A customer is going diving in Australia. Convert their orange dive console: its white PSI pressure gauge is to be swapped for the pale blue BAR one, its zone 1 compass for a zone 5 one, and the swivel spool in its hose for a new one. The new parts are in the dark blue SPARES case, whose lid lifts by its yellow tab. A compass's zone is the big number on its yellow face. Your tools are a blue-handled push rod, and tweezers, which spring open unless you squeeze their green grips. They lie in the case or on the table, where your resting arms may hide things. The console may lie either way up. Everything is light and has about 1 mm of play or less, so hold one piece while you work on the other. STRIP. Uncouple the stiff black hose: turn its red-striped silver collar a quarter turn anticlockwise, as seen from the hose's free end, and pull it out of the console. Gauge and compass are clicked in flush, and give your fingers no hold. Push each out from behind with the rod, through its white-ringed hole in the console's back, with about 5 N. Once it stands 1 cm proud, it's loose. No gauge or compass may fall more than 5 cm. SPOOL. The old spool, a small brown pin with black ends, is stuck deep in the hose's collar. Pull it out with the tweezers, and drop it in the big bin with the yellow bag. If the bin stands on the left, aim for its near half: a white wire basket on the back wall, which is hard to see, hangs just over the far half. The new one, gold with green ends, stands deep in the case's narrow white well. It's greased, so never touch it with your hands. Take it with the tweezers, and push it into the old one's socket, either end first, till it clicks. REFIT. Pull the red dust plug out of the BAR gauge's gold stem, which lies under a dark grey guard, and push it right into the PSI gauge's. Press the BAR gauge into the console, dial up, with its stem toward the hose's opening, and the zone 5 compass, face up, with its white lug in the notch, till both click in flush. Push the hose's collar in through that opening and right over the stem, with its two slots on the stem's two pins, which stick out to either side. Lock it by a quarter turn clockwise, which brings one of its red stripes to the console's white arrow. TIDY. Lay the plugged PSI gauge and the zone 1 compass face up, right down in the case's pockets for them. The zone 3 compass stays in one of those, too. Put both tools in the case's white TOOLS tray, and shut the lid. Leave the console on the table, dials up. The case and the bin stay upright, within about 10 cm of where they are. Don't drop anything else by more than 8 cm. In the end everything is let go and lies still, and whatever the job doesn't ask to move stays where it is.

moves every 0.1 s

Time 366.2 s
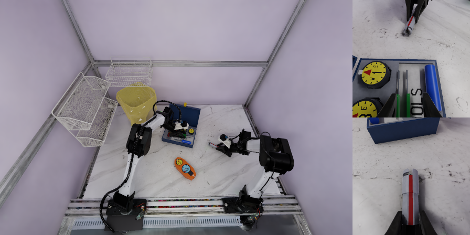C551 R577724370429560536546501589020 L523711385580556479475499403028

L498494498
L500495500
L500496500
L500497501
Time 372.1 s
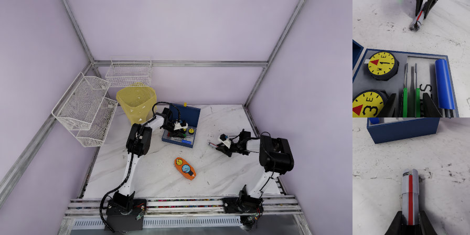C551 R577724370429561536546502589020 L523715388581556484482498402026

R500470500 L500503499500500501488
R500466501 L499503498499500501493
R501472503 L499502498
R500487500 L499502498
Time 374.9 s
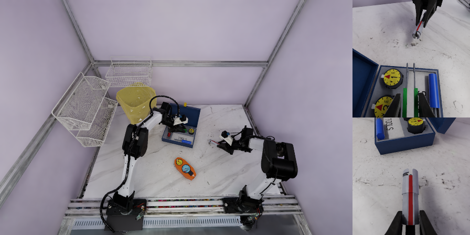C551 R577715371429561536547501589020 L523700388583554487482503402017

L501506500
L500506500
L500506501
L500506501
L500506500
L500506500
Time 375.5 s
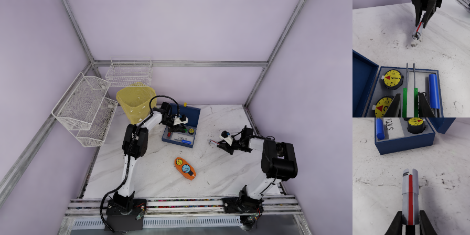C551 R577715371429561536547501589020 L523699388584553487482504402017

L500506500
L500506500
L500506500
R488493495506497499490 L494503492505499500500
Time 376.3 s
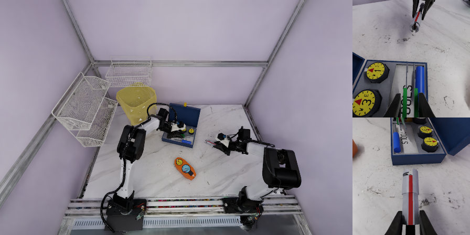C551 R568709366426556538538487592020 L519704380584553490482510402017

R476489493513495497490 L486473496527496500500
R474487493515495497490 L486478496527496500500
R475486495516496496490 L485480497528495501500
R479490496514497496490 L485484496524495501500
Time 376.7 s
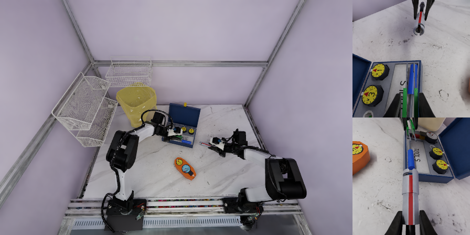C551 R558703361423552538527473592020 L514700374585553502484528405017

R476486497516496496490 L484480496526495501500
R475485498517497496490 L484477497529495501500
R478489498515498496490 L485481497525495501500
R477486498516497496490 L485480496526495501495
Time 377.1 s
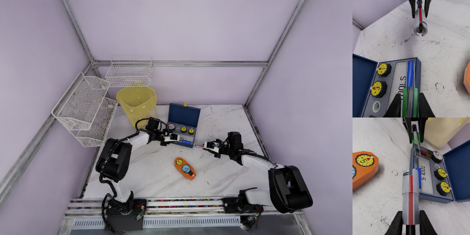C551 R549698357421548538518458589020 L510697369585551513486546412017

R476484499518498496490 L483479496528494500495
R479486500516498497490 L484483496524494501500
R477484499518498497490 L484480496526494501500
R476483500520498497490 L483478497528494500500
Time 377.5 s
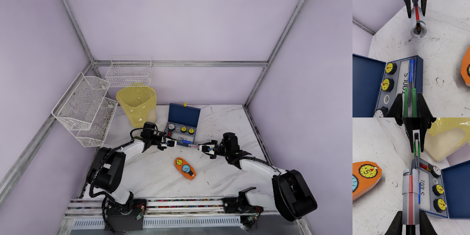C551 R540694354419544538510446584020 L506695364585547523487561422014

R478485501518498497490 L484482496524494501500
R476482500520497497490 L483480496526493500500
R475479502521498497490 L483478495528493500500
R477479503520498498490 L483482495524493500500
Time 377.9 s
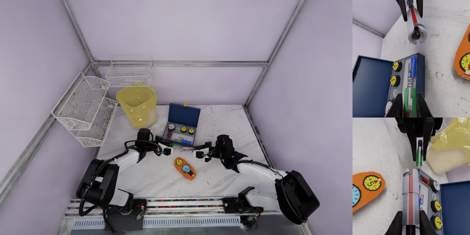C551 R531691349417542536499435576020 L501693358585541533489575435014

R487481509516501499490 L482479494527493500500
R496483516512505501490 L480477493529493500500
R499483517510506502490 L477478488531492500500
R498483516509505502490 L478476489531493499500
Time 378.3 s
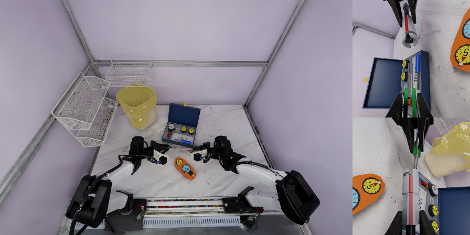C551 R529691348417542537497432573020 L496690351584532543491587452014

R498483514509504503490 L483477495526493499500
R498484514508504503490 L488479497524493499500
R498484512507503503490 L492480496522494499500
R498488509506502502490 L493484498519494500500
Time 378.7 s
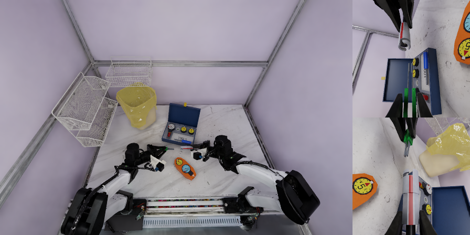C551 R529688351418539541500428569020 L493688347584523549492595469014

R498493505503501501490 L498485502514494500500
R499498502 L502486506511494499500
L504489506508494499500
R500502499 L505492506506494499500
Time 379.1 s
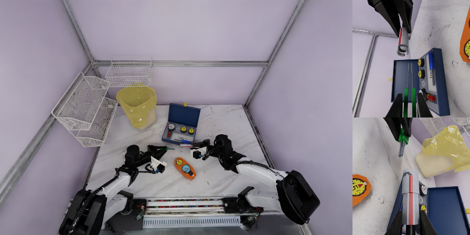C551 R528686352418537543502426567020 L494686347584519551492597476014

R500502499 L504494507505493499500
R500502499 L503494507504493499500
R500502499 L500493507504493499500
R500502499 L498493507503493498500
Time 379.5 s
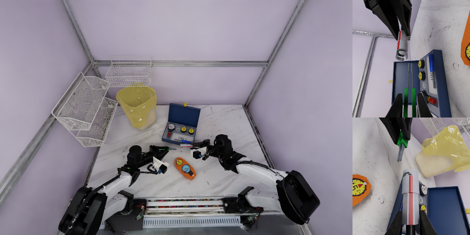C551 R528686352418537543502426567020 L496686347584520551491597477014

R500502499 L496493507503493498500
R500502499 L496493507503494498500
R500502499 L497493506503494498500
R500502499 L497493506503494498500
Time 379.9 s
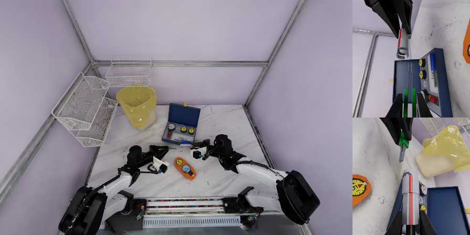C551 R528686352418537543502426567020 L496686348583519553492597478014

R500502499 L497494505502495498500
R500502499 L497495504502497498500
L498496502
L499497501
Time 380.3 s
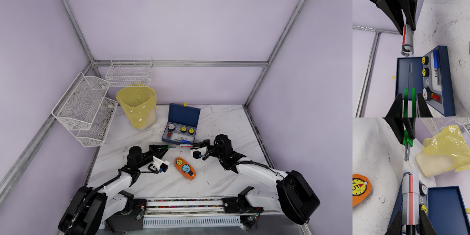C551 R529686352418538543501426567020 L496685349581517556494598480014

hold
hold
hold
hold
L504500499499499501500
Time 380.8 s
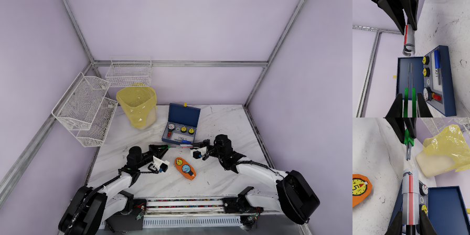C551 R529687352418538543501426568020 L496684349581516556494598480014

L508500500500498501500
L509500501500496501500
L508499503500495501500
L506498506500494501500
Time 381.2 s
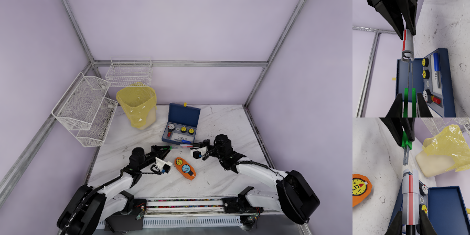C551 R528687352418538543501426568020 L499685348580517557493598480014

L505498507500493501500
L504497507500494501500
L502496507501496500500
L500495508501497500500
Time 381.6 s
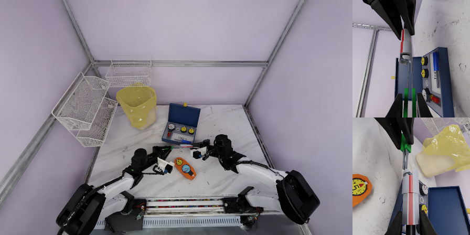C551 R528687352418538543501426568020 L500686348578519560493598479014

L500495507
L501493505
L501492505
L501492505
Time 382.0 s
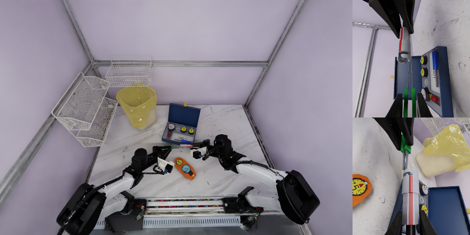C551 R528687352418538543501426568020 L500686348577519561493597479014

L501493504
L501495502
L501498501
hold
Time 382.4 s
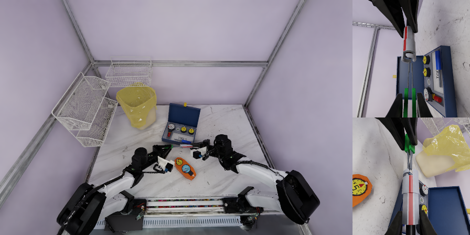C551 R528687352418538543501426568020 L500684349577518561493598480014

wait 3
L501499500
L502499499
L504499499
L506500499
L505500500
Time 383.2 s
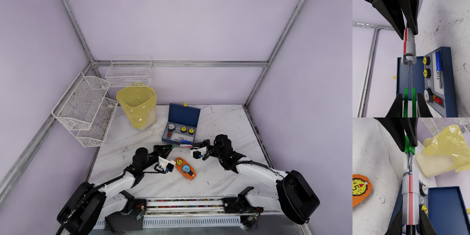C551 R528687352418538543501426568020 L502684349577518561493598480014

L502500500
hold
hold
hold
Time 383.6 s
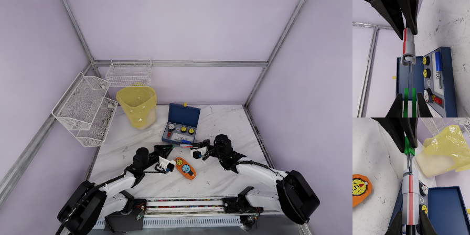C551 R528687352418538543501426568020 L502684349577518561493598480014

hold
hold
L501499499500500500504
hold
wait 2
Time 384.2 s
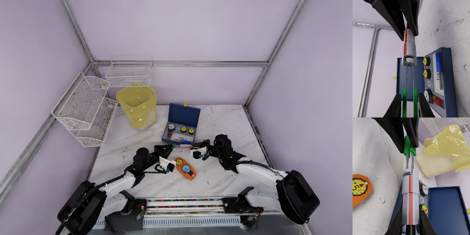C551 R528687352418538543501426568020 L502684349577518561493598480017

hold
hold
hold
hold
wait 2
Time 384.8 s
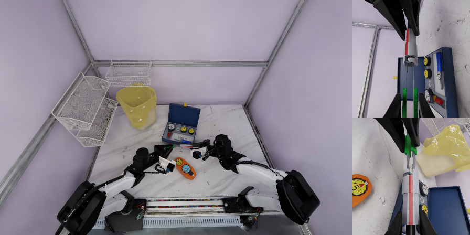C551 R528687352418538543501426568020 L502684349577518561493598481017

hold
L502501500
L504500500
L507500501
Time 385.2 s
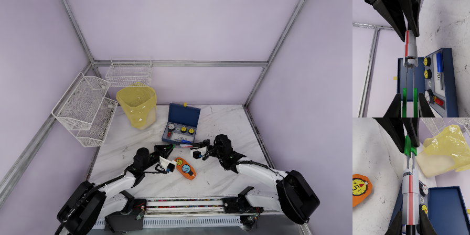C551 R528687352418538543501426568020 L503684349577518561493598481017

L508502501
L508503502
L505502502
L502501502
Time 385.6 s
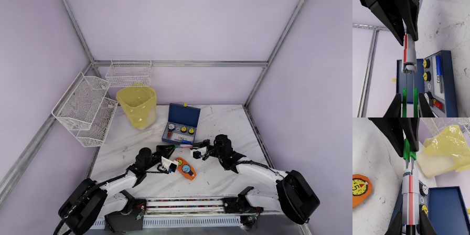C551 R528687352418538543501426568020 L505684349577519561492598480017

L501500502
L501500502
hold
hold
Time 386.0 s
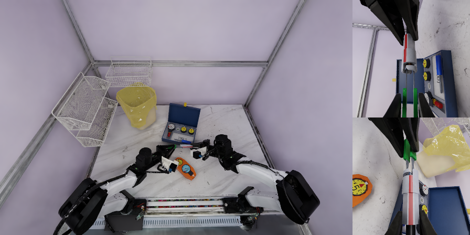C551 R528687352418538543501426568020 L505684349577519561492598480017

hold
hold
hold
hold
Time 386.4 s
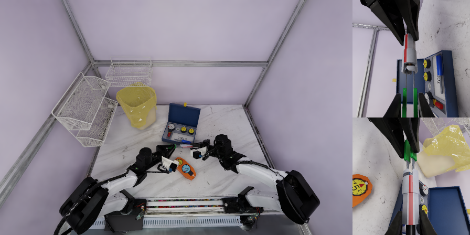C551 R528687352418538543501426568020 L505684349577518561493598480017

hold
L500500500500500500495
L500500500500500500495
hold
hold
